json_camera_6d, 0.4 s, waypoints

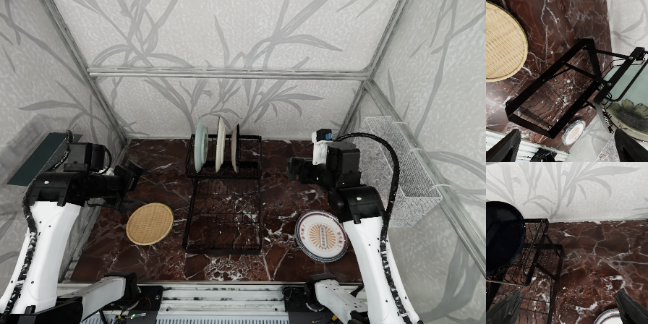R 185 1 682, -21 -32 92, 97 2 23, 94. L -308 75 689, 33 11 94, 40 -91 -4, 94. Camera 883, 1 -64 -77
{"right": {"position": [0.185, 0.001, 0.682], "rotation": [0.092, -0.947, -0.308, 0.974, 0.021, 0.226], "gripper": 0.094}, "left": {"position": [-0.308, 0.075, 0.689], "rotation": [-0.852, -0.391, 0.348, 0.403, -0.914, -0.041], "gripper": 0.094}}

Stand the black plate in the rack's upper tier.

{"done": true}
